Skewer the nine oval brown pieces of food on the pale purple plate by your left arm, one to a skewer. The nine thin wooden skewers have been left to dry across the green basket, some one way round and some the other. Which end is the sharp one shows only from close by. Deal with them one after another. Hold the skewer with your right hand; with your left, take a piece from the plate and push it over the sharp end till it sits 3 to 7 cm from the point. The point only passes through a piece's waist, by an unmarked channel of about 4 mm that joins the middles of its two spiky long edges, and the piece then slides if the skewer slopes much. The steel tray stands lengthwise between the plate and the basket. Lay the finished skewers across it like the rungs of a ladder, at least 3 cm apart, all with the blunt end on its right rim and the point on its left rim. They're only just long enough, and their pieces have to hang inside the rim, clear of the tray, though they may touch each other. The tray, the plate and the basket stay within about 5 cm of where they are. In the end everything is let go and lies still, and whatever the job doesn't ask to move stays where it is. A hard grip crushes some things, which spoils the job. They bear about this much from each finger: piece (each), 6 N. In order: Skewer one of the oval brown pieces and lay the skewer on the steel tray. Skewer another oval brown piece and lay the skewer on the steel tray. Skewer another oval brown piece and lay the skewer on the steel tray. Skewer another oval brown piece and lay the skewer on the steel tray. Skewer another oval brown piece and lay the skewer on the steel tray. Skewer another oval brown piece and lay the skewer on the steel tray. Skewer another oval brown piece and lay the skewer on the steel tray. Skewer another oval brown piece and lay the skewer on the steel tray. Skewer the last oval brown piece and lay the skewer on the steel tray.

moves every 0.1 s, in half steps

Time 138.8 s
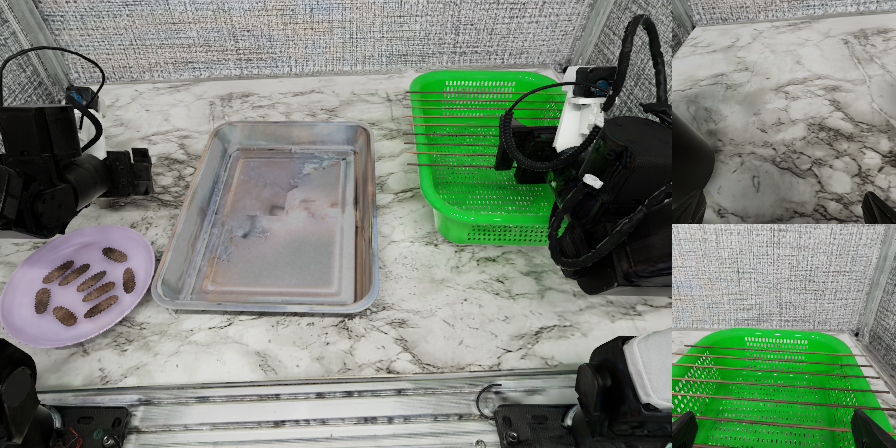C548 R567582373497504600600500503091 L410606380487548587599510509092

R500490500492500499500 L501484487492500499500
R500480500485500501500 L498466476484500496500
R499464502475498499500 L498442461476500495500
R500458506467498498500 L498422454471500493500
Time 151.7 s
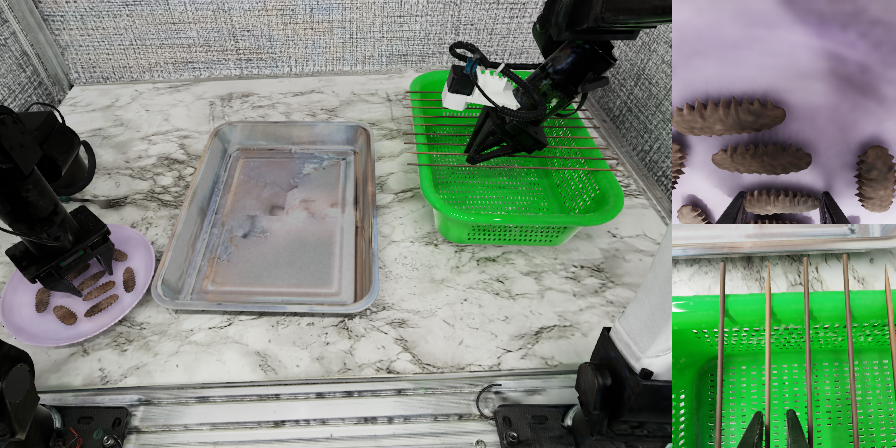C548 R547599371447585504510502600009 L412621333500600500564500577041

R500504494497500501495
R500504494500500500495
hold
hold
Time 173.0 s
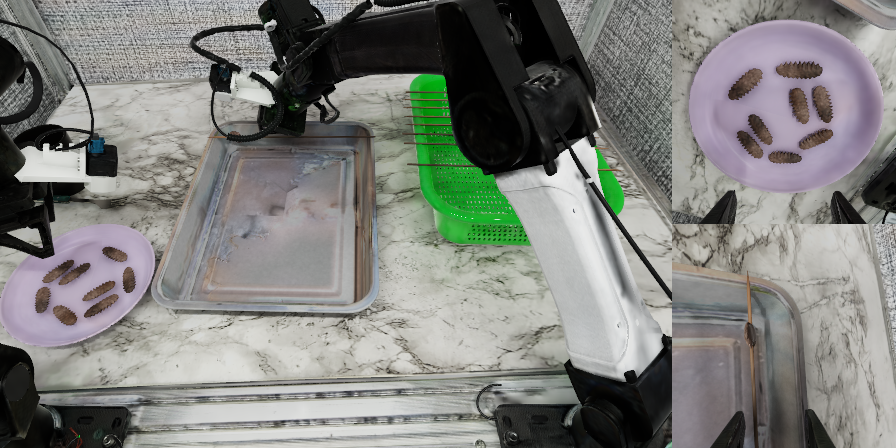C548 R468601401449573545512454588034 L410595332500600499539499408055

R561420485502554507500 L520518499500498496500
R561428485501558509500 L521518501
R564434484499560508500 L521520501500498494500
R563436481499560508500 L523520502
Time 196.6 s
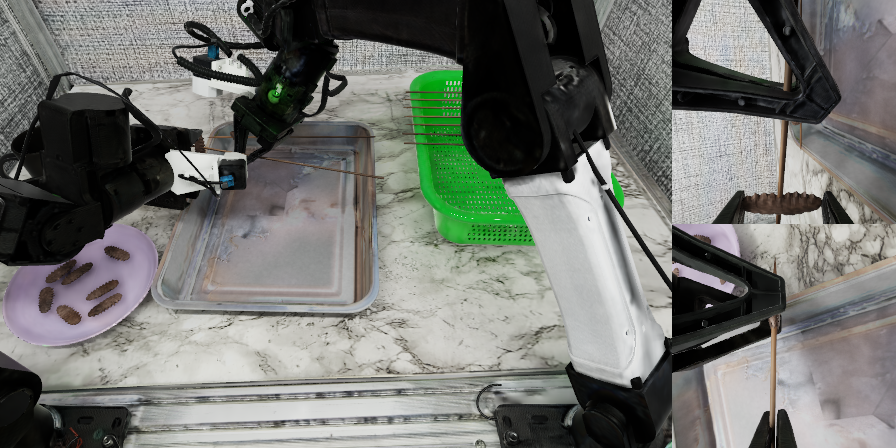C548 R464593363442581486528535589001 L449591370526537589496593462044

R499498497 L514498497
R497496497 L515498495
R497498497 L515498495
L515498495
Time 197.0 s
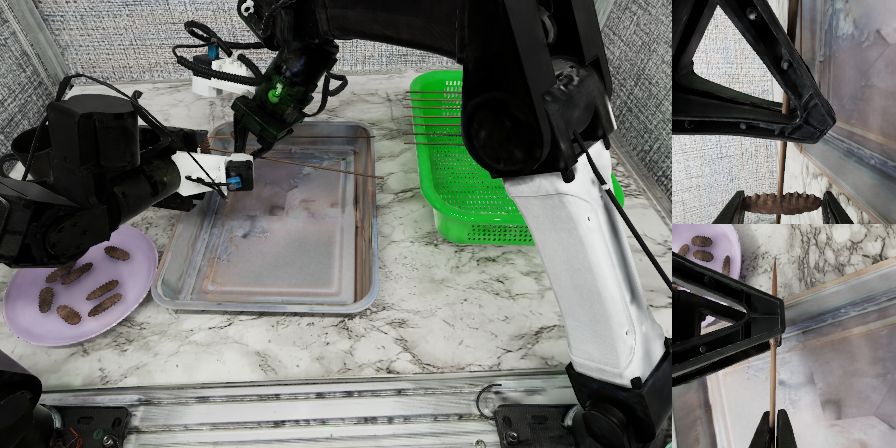C548 R464593363442580486528536589001 L451591370525537589496593463044

L515498495
L515498495
L510500497
L503502499
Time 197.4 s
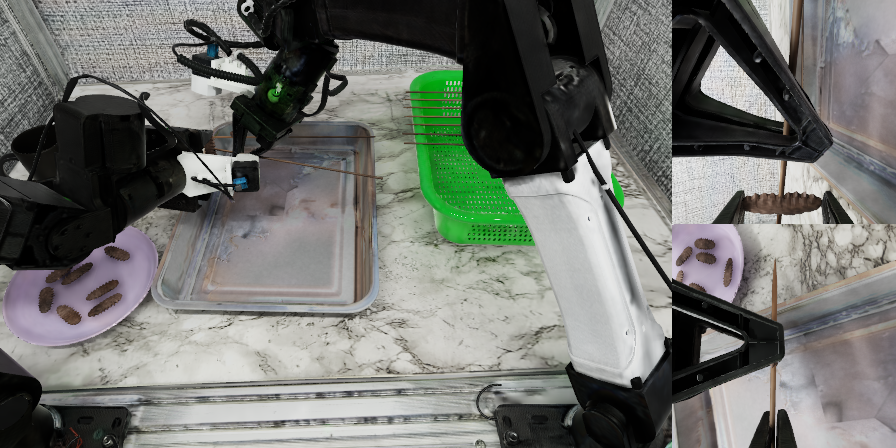C548 R463592363441580485527536589001 L453591369526536590496593463044

hold
L500504500
hold
L500504500
L500504500
L500504500
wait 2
L500502500499500502523
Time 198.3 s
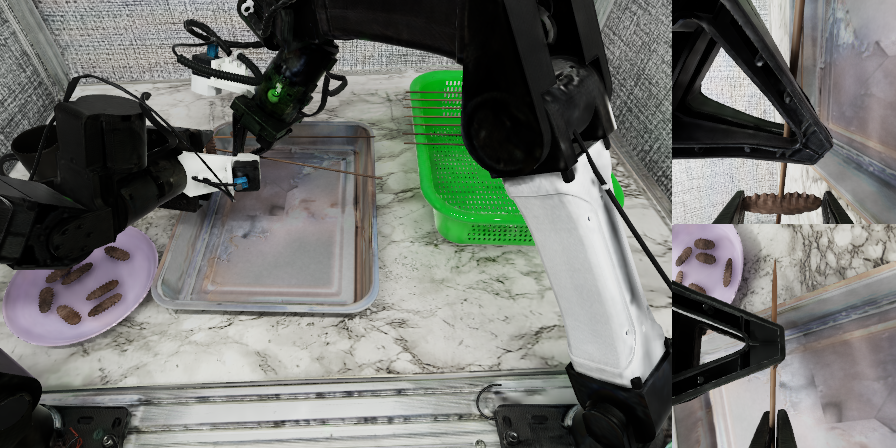C548 R463592363441580486527536589001 L453591369526537589497593463049

L500502500499500502523
L500500500499500502514
hold
hold
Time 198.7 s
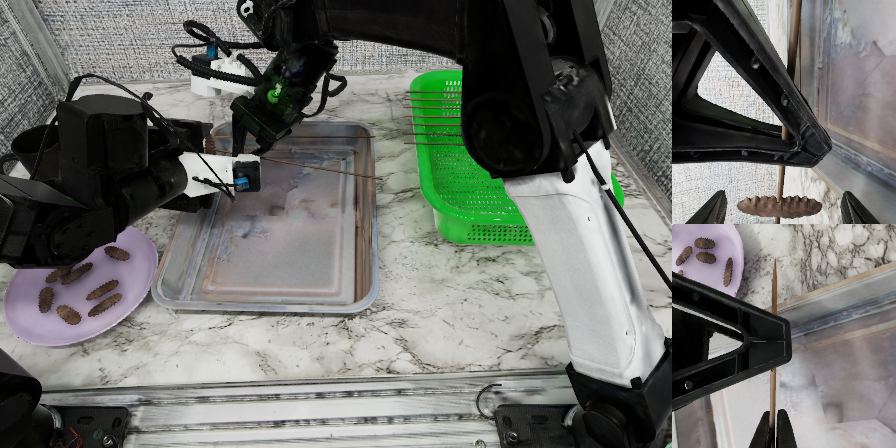C548 R463592363441580485527536589001 L453591369526537589496593462067

hold
L491492478
L484484458497498501500
L465484446489488502500
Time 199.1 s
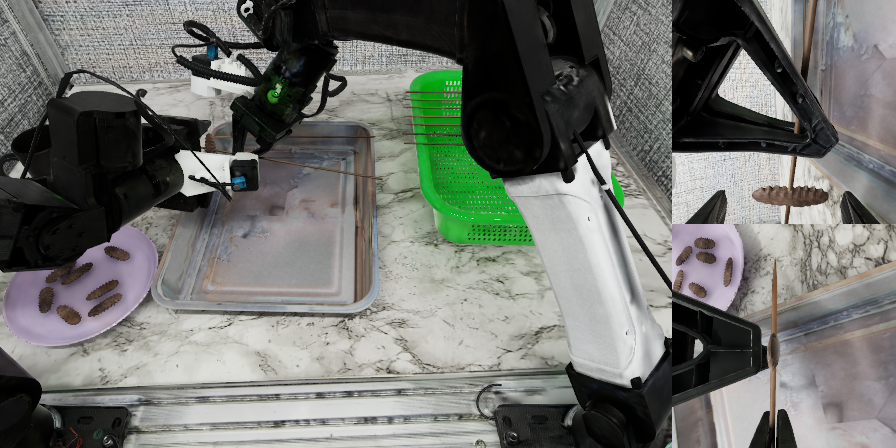C548 R463592363441580485527536589001 L453587366527536590497593464067

L447502443476478506500
L430530448460468510500
L426538453452464514500
R503500510505500498500 L423532454451460511500
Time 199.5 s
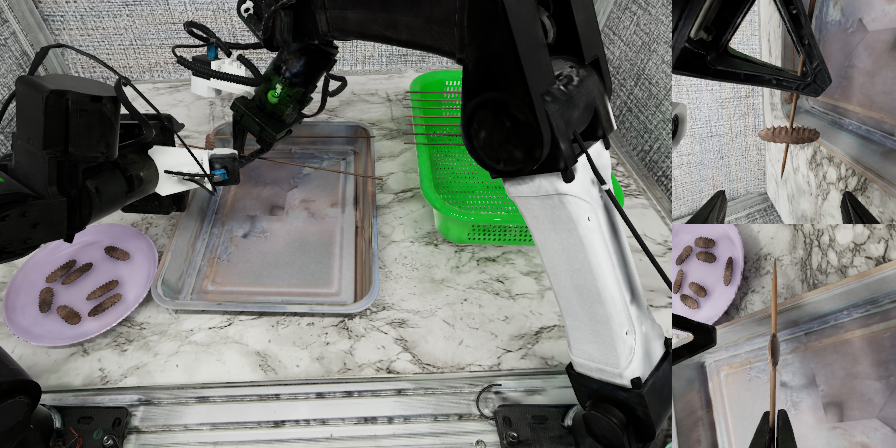C548 R463593363441580485527536589001 L446585360515548587500588452067

R502502518511498498500 L422532451451460511500
R501504532519494496500 L421534449449460511500
R501506543526492495500 L422534447450460509500
R500508558532490495500 L422532447450460507500
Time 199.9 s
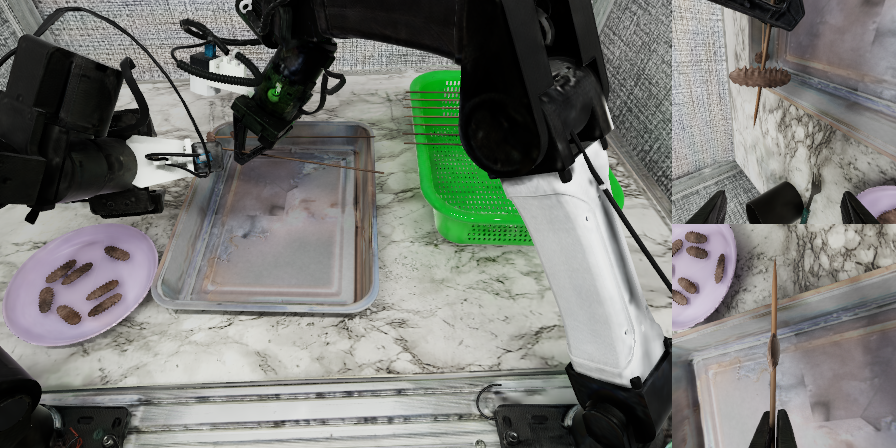C548 R464593365443582489525529592001 L438586354500565576508576435067

R501516566535488492500 L422534445448460506500
R500520573540486491500 L427536445449462504500
R501522577541486492500 L433532445449462500500
R504520579541486492500 L440532443450464496500
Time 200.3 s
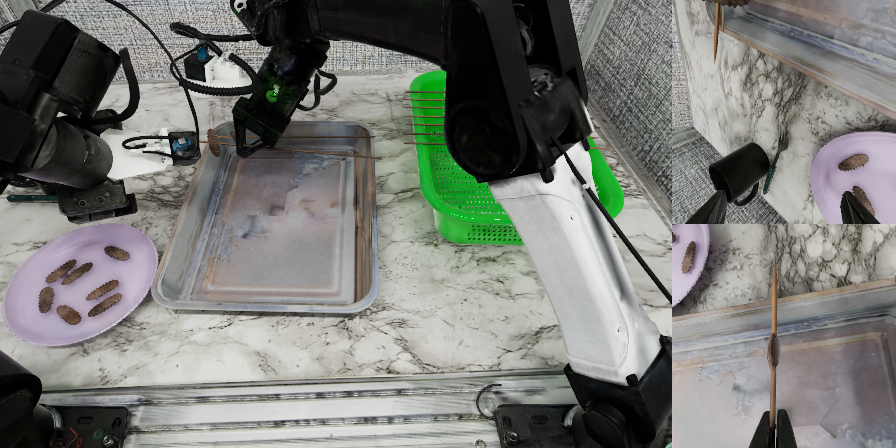C548 R463595371447585497518515597001 L429587350487578562518563425067

R502516584544486495500 L447530442450464492500
R502516591546488496500 L452528441451466488500
R503518593546488498500 L456528441451466483500
R502524591546488498500 L458526441451466482500
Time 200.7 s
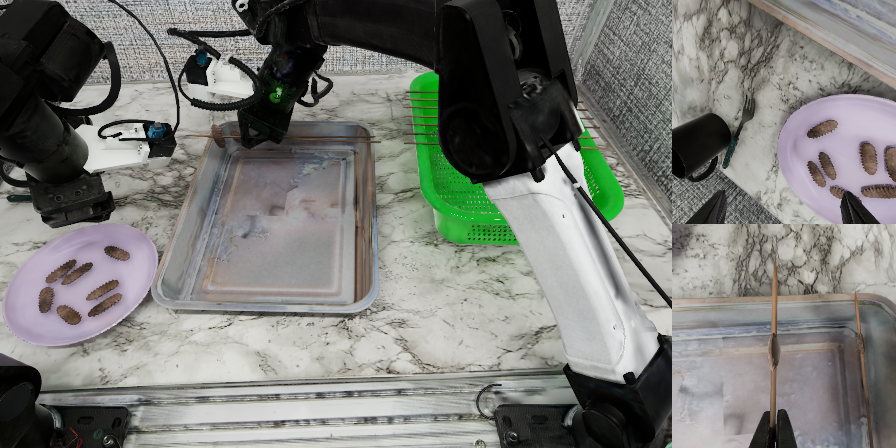C548 R463597380449585510509493599001 L421589344482590539538543418067

R503530589543488499500 L463526439453466478500
R503538578539490500500 L467524440455468477500
R504548570532492499500 L471522440456468475500
R503542555523496500500 L484518451467478481500
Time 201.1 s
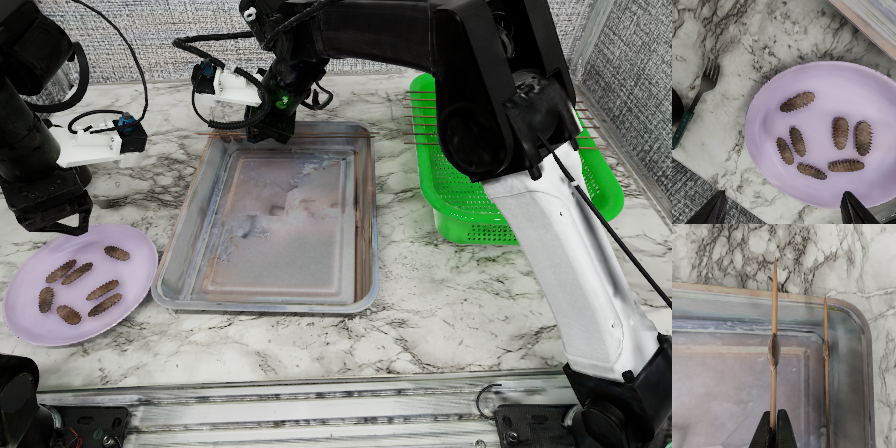C548 R463601387448583520503479598001 L415591340485597521554526420067

R503542544516500502500 L490516453469482480500
R502538535512502502500 L493512457473484481500
R503536531508504501500 L488510459473482481500
R504528529507504503500 L492510465478488485500
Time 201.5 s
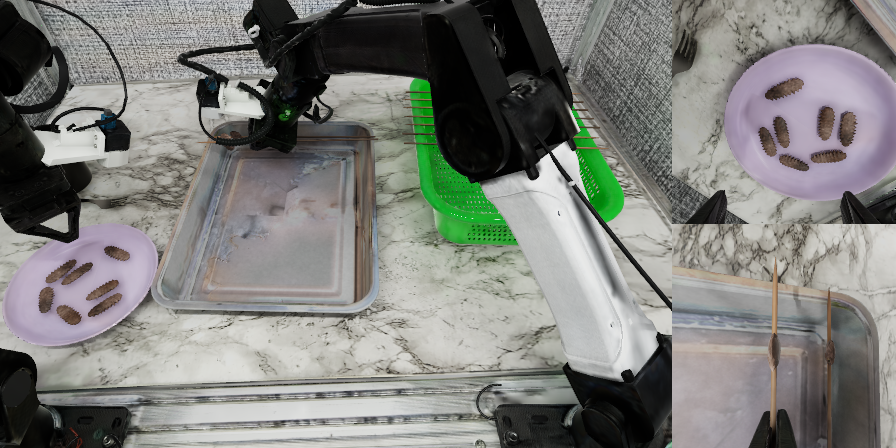C548 R463606389448582523501474597001 L412593337492599510565513425067

R504528529506504502500 L498508467480492486500
R505532526504504501500 L499508468483494487500
R505530526504504501500 L499506470483494487500
R506534524504506501500 L498506471483494487500
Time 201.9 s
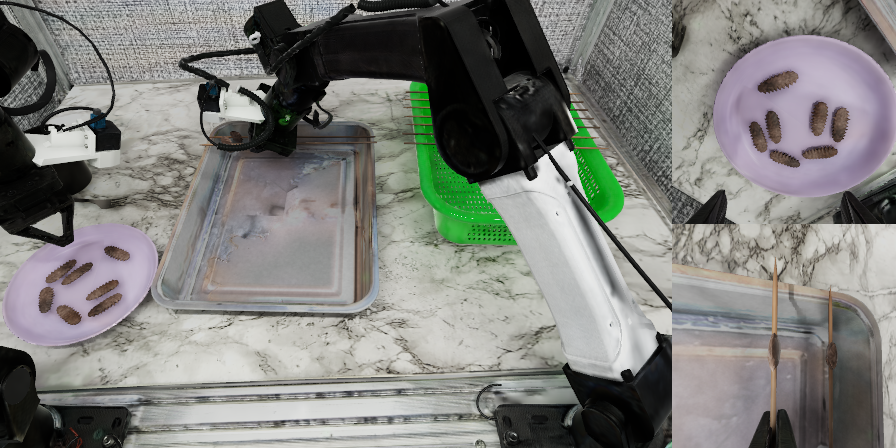C548 R463608390447582523500473596001 L411593335495600505569507428067

R507536522 L498506471483494489500
R507532522 L499506474485498490500
R506522524 L503506475486500492500
R504518523 L505504476488502493500
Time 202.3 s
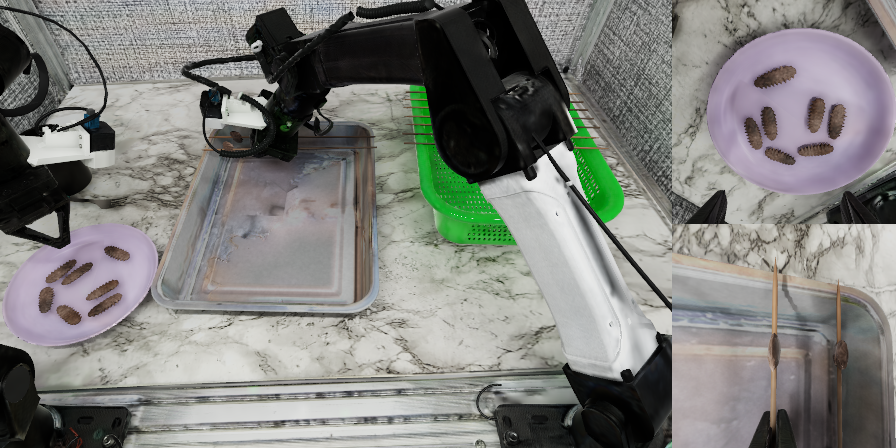C548 R463611390447582524501472596001 L410593334498600503571504430067

R507516522 L504504478489502494500
R505518521 L504502478491502495500
R507518520 L504502478491502495500
R508516518 L503502480491502495500
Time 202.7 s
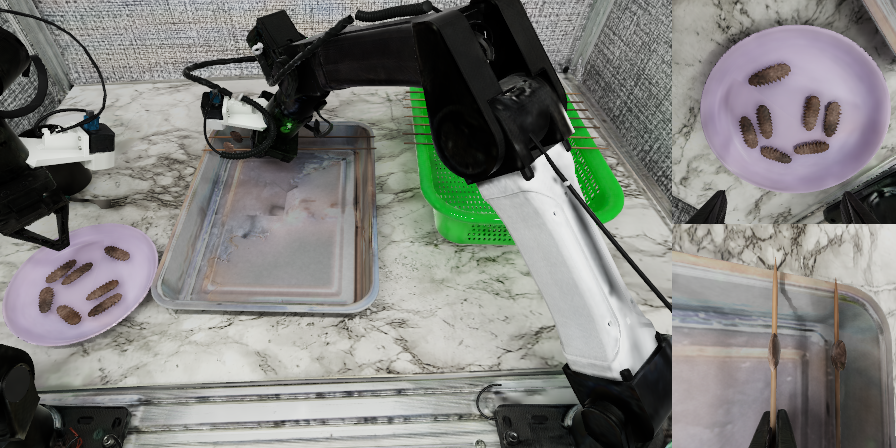C548 R463612391447581525501472596001 L410594333499600501571501430067

R506508513 L503502486494502498500
R503500508 L502502490
R497496501 L502502494
R496496499
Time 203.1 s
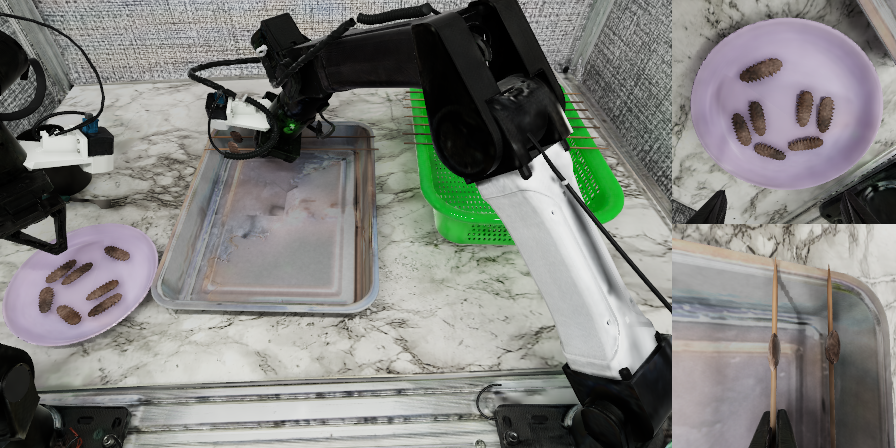C548 R464613393448581526503471596001 L411594332500600499571499429067

hold
hold
R499500497
R499504497
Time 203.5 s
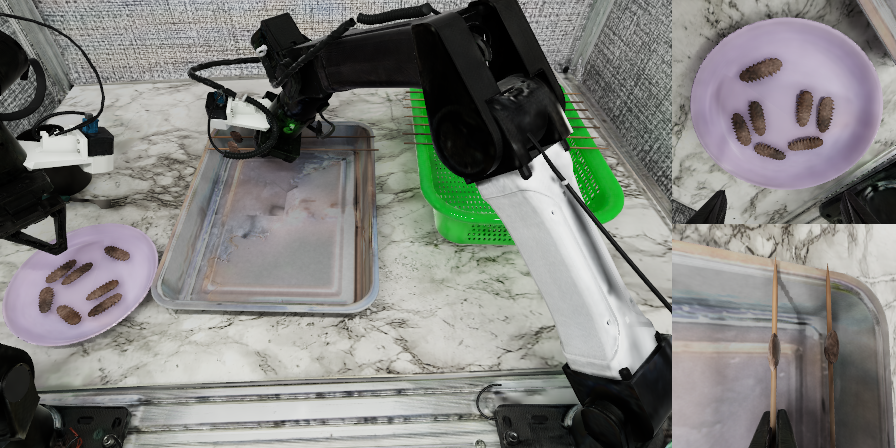C548 R464613393448581526503471596001 L411594332500600498571499429067

R499504497500498500530
R499504497500498500530
R499504497498498499518
R499504497
